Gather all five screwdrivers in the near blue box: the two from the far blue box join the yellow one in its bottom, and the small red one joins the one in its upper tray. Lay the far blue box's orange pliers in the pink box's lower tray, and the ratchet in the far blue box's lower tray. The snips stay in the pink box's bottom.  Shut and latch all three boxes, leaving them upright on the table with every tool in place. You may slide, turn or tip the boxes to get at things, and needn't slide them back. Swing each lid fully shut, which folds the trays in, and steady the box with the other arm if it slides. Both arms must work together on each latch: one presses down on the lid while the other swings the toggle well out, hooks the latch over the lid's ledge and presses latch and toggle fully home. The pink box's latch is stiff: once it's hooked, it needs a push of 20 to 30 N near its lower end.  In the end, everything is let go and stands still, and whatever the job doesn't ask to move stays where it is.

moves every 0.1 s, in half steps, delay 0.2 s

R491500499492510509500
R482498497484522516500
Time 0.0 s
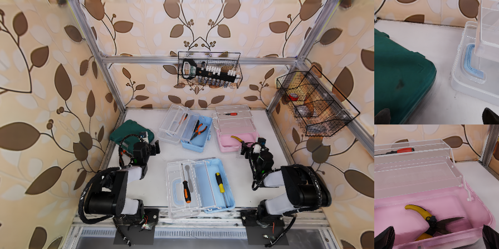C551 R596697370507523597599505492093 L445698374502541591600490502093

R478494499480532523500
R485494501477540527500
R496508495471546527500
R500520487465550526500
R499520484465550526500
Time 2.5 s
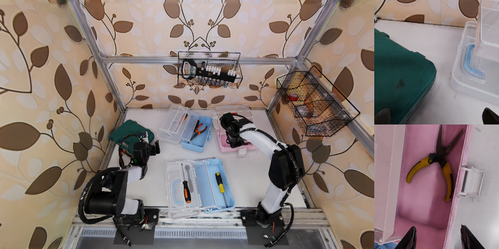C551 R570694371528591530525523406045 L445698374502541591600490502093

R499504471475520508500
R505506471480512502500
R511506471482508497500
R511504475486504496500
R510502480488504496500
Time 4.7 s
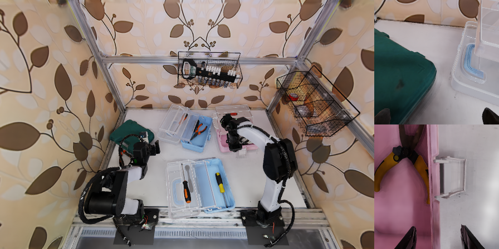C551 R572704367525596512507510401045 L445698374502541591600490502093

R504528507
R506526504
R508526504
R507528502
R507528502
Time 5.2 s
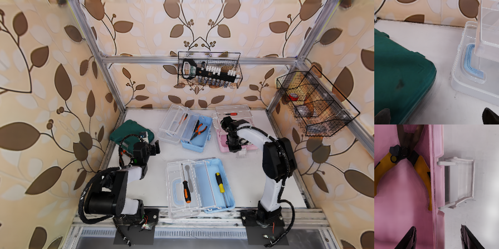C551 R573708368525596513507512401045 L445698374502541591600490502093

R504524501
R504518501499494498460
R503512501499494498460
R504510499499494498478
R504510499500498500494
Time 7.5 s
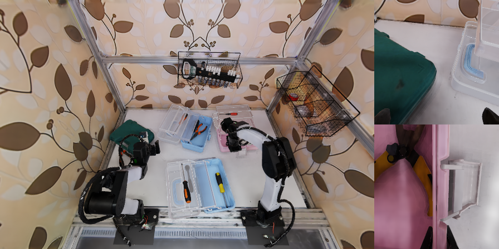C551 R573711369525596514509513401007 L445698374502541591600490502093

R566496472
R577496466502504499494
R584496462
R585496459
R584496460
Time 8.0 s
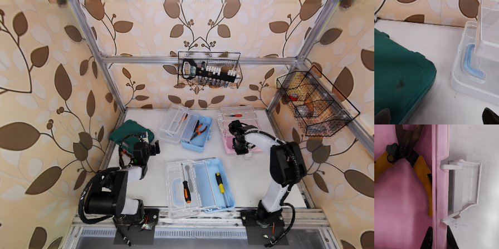C551 R583711364525596516510514401008 L445698374502541591600490502093

R582494460
R575494465
R564494470
R547494478
R537494484
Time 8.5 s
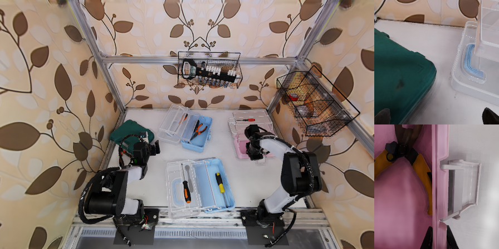C551 R601711356526596515507513401007 L445698374502541591600490502093

R530494488
R526492489
R522494491
R516494492
R513496494503502501494
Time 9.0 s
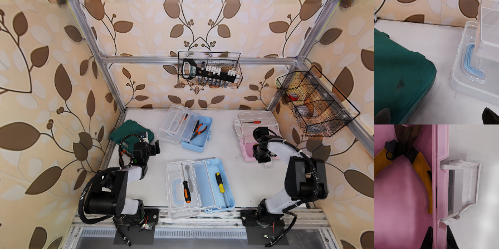C551 R609711352525596514509512401007 L445698374502541591600490502093

R511498494
R503502497501502502494
R496506499498502501494
R494506500
R494506502498504501534
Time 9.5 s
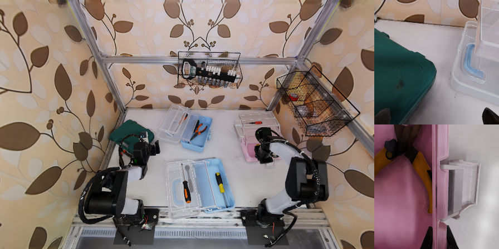C551 R610711351525596514509512401007 L445698374502541591600490502093

R497506503498504501534
R497504503500504500523
R497494505
R498490507
R498490507
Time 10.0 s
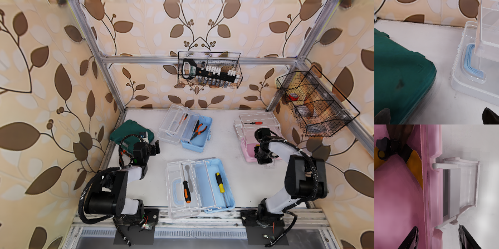C551 R610713351525596511508510401040 L445698374502541591600490502093

R498492507
R496492508
R498492507
R498492507
R499492504
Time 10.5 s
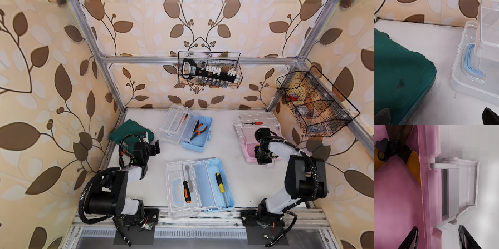C551 R610713351525596512507510401040 L445698374502541591600490502093

R499494504
hold
hold
hold
hold
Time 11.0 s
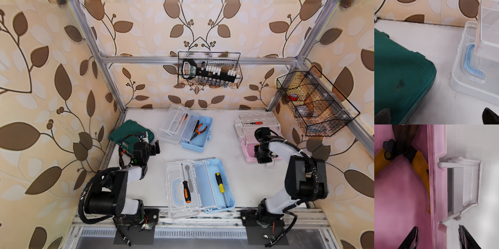C551 R610712352526596513507512401040 L445698374502541591600490502093

R494482496
R489464493
R485440488
R482426483
R481422475494502502500
R479422467490502501500
R481432494491500505500
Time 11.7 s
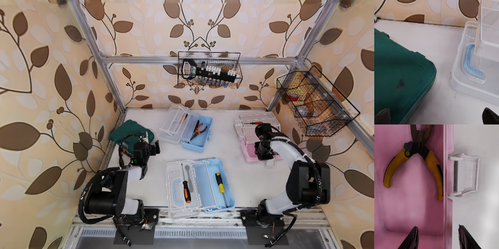C551 R607701353526595517508516402040 L445698374502541591600490502093

R482442521494500508500
R487464549496500514500
R487488561495498516500
R484504566494496521500
R485510545495496516500
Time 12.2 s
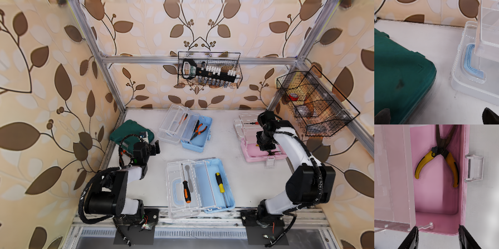C551 R605685360524595522508521403040 L445698374502541591600490502093

R487504551497496518489
R488500559500496519489
R488496580502494520494
R490504560499494517500
R489506556497494518494
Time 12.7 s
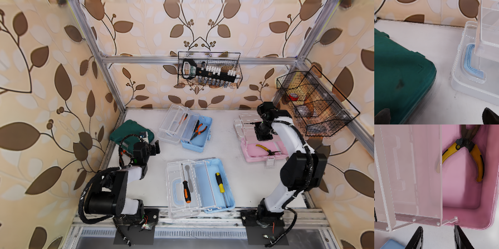C551 R603682371517596524507523403030 L445698374502541591600490502093

R488506559497494518494
R488502571500492519500
R489510556499492517500
R491514543497494516500
R492516534494494515500
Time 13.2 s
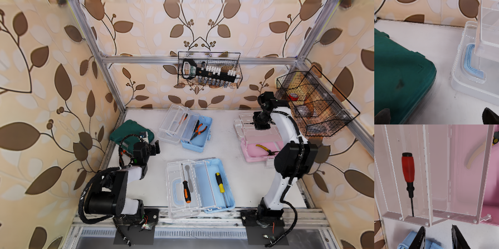C551 R602677388509595531506531405024 L445698374502541591600490502093

R494514538496494514500
R494518532496494512500
R493522523493494511500
R494522519493494511500
R496522518493494511500
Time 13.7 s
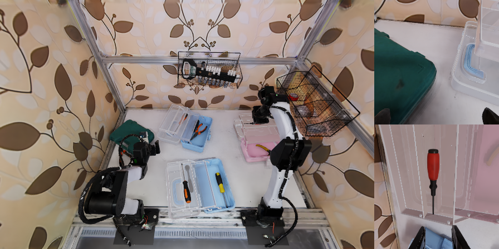C551 R601675397504594534506534406024 L445698374502541591600490502093

R497522516495494510500
R497522518494496508500
R499522517494496508500
R499524515494496508500
R501524508496496506500
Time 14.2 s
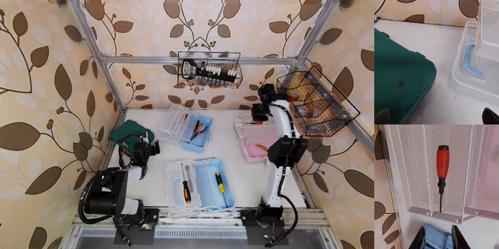C551 R600674400501594535505535406024 L445698374502541591600490502093

R501526504494496506500
R501526502494496506500
R501526502494496506500
R501526504496496506500
R501524504495496504500
R499520503495496504500
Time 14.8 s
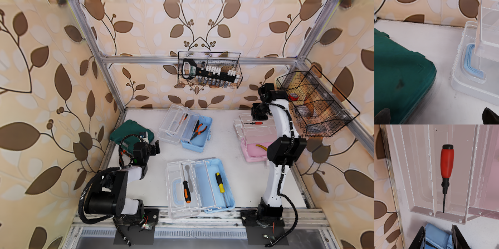C551 R600674401500594535505535406024 L445698374502541591600490502093

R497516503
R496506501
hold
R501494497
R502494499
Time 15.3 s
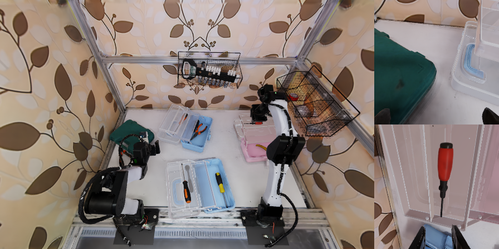C551 R600678402497595532506532405024 L445698374502541591600490502093

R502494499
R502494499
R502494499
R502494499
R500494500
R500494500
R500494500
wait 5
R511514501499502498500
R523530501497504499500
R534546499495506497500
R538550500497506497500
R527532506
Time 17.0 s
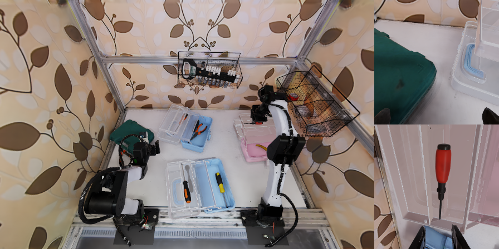C551 R601680401497595530505530405024 L445698374502541591600490502093

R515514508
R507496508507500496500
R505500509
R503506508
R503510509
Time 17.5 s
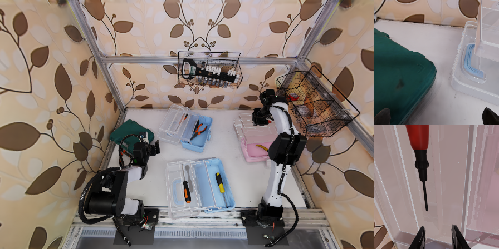C551 R605686401498596528503528404024 L445698374502541591600490502093

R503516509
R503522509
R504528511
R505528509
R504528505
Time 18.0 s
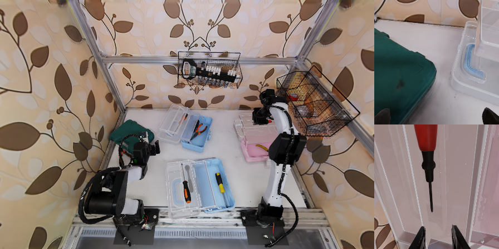C551 R606686403498595531503531405024 L445698374502541591600490502093

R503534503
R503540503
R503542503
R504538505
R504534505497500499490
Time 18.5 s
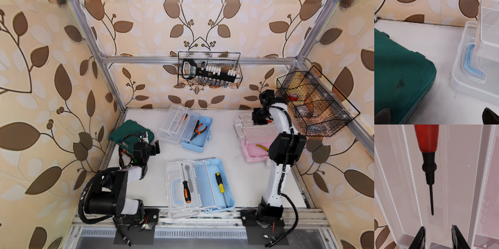C551 R606688403498595531503531405024 L445698374502541591600490502093

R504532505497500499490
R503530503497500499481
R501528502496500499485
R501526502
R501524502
